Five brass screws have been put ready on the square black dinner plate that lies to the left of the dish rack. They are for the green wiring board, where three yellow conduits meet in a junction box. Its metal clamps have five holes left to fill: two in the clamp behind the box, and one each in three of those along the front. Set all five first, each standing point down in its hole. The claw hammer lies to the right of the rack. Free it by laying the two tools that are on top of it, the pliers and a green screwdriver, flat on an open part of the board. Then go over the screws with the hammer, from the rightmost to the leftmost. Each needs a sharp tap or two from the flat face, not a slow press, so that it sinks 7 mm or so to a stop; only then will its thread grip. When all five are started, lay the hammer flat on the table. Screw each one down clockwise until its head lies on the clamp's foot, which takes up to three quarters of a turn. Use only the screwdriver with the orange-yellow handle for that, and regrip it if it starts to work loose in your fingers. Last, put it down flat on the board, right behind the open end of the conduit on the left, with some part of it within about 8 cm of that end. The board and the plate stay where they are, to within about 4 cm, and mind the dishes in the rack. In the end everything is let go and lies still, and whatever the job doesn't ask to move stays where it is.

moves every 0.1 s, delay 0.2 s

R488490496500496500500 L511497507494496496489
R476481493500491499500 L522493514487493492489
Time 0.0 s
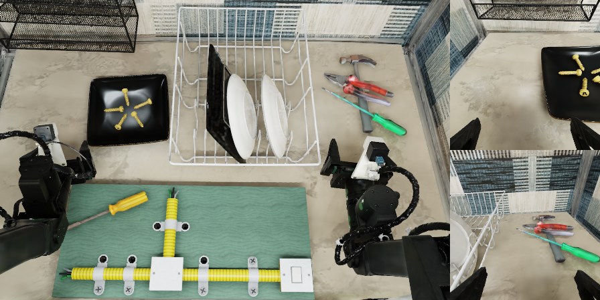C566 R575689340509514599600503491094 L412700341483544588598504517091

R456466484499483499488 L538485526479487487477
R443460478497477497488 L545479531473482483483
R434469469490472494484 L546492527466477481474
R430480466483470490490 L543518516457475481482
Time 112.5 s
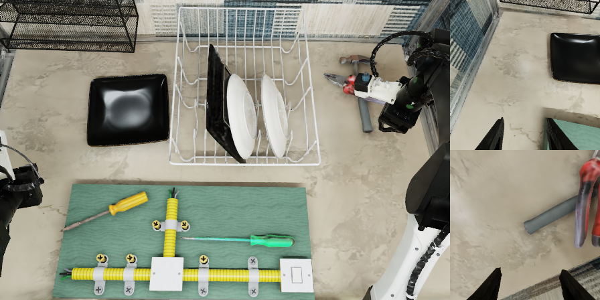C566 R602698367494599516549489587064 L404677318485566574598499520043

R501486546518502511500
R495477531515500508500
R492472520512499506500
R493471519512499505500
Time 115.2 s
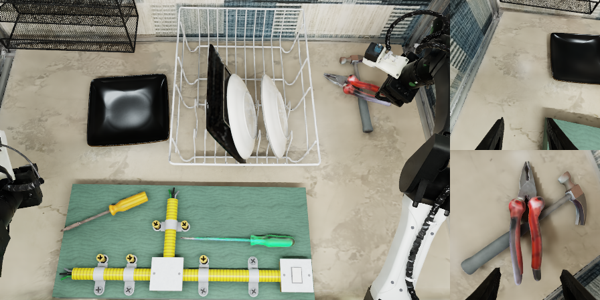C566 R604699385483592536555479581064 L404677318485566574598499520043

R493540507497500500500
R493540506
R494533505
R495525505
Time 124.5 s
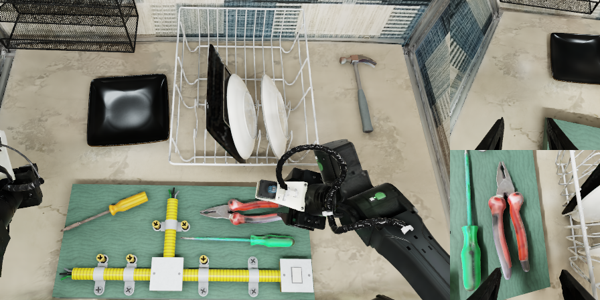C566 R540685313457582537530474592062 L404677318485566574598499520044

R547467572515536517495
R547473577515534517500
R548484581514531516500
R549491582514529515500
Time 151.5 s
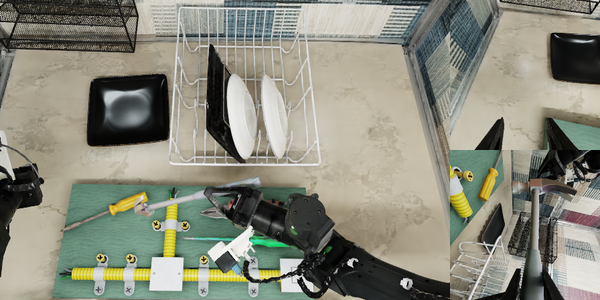C566 R492684307412523542475403499022 L404677318485566574598499520044

R515423487517500513490
R510442490514500511490
R504490495504500501490
R500521498496500494490
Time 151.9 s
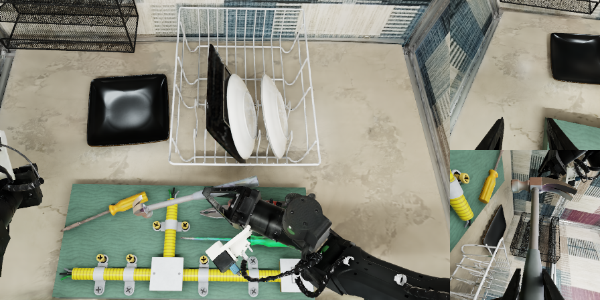C566 R495663305410502544491402485022 L404677318485566574598499520044

R501522498496500494490
R502516497498500495490
R502513497498500496490
R502511497499500497490
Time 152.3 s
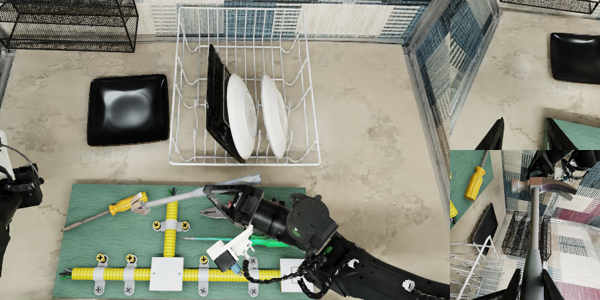C566 R495665305410505544488402487022 L404677318485566574598499520044

R502508498
R501503499
hold
hold
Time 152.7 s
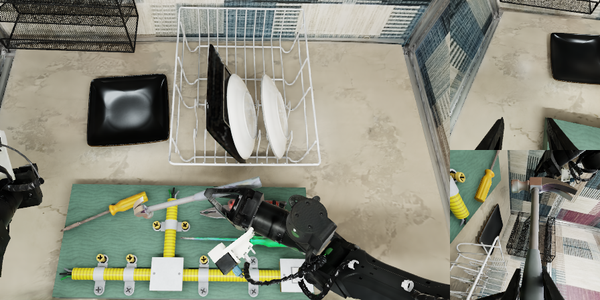C566 R495669305410509544485402489022 L404677318485566574598499520044

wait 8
R496564502487501486490
R494630504474501473490
R498558501489502488490
R509453494510502510490
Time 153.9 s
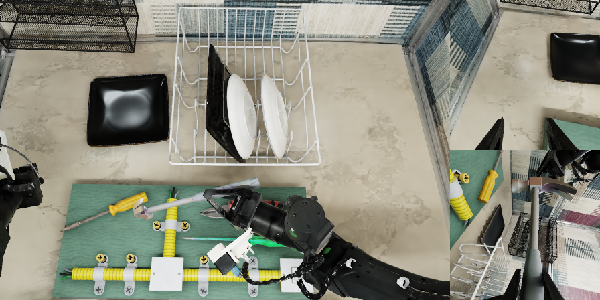C566 R493680306411519542477403495022 L404677318485566574598499520044

R513422490516501514490
R508440495513500512490
R501482500504500503490
R498510502497500496490
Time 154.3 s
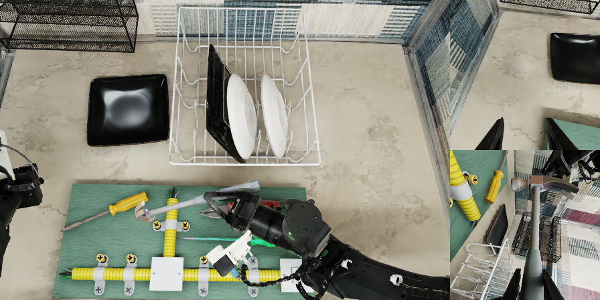C566 R495666304411503546489402485022 L404677318485566574598499520044

R498509502497500496490
R499504502
R499501502
R498499502
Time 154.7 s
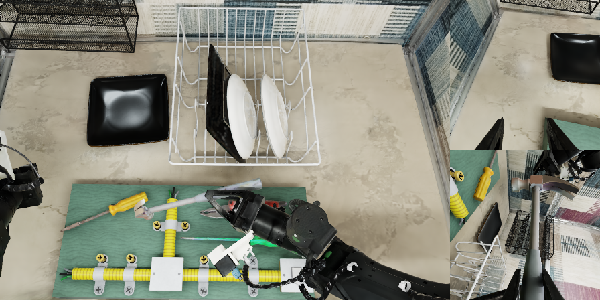C566 R495669304411508545485402488022 L404677318485566574598499520044

R498497502
R499495502
R499495501
R500496501
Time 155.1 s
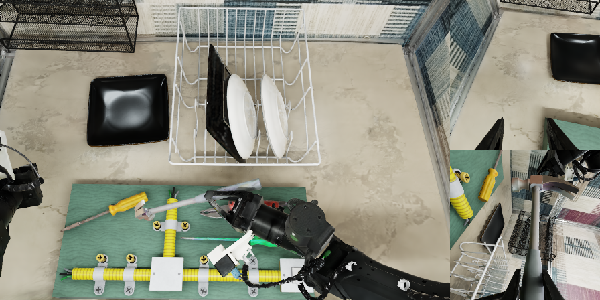C566 R495670304411509545484402488022 L404677318485566574598499520044

R500498500
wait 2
R488499488500496501490
R476498475500493501490
R465498464500490501490
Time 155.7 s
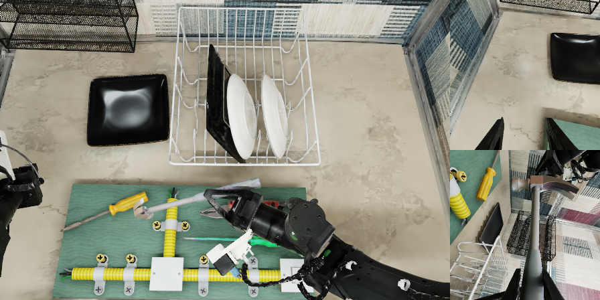C566 R495669304411508545485402488022 L404677318485566574598499520044

R462497462500489502490
R476497478500494502490
R490495494
R499493503501503503490
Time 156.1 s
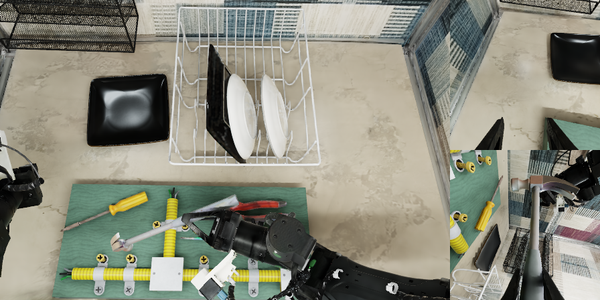C566 R482671290405511530485402486022 L404677318485566574598499520044

R501492506501503504490
R501492504501502504490
R501492504501502504490
R500493502500501503490
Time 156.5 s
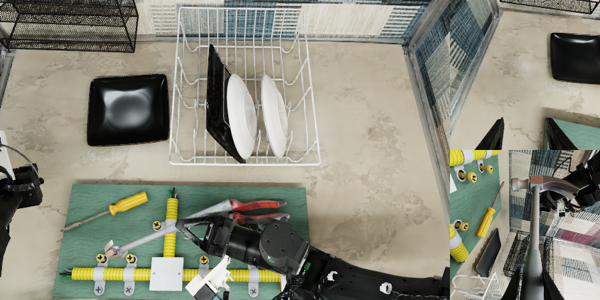C566 R482670291406510532485402486022 L404677318485566574598499520044

R500496502
R500498501
hold
hold
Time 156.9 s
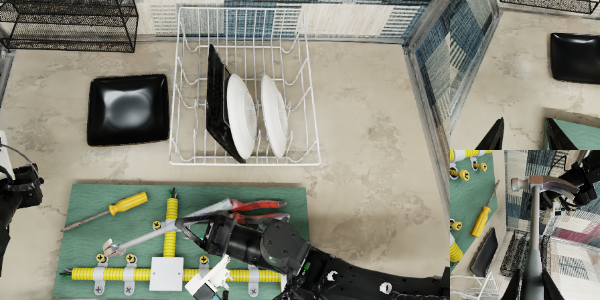C566 R482669291406508532487402486022 L404677318485566574598499520044

hold
hold
hold
hold
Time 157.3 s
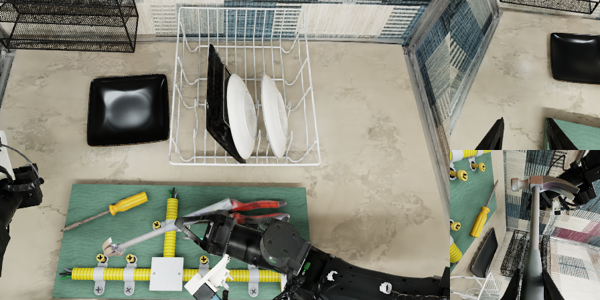C566 R482668291406507533488402486022 L404677318485566574598499520044

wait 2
R499564502490500483490
R497627505480499466490
R501556502491500483490
R511455495507500508490
R515425488513499514490
R510443490511498512490
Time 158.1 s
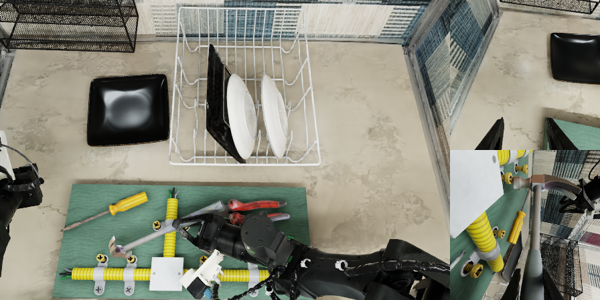C566 R481677294408517534479402493022 L404677318485566574598499520044

R504489493504498501490
R499521495498498493490
R500523495498498492490
R500518494499498494490
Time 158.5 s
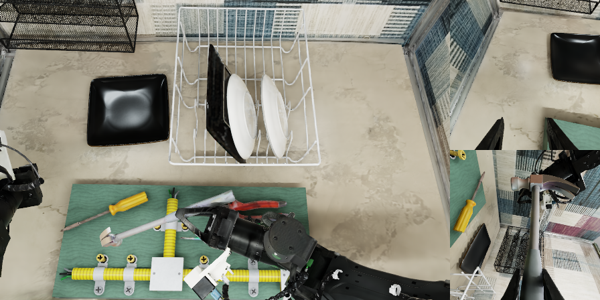C566 R483663294406504535491401486022 L404677318485566574598499520044

R501514495499498495490
R501511495499499497490
R502509496
R501506497
